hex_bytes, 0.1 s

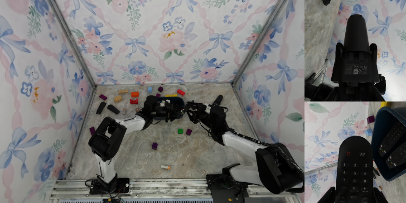R 195 695 485, -57 22 79, -6 95 -31, 44. L 142 677 447, 99 12 12, 7 -94 33, 43. Camera 882, -2 80 61, 100 2 0

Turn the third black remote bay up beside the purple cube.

8027F87EF81380B815FFF8027F8802800800800FFF
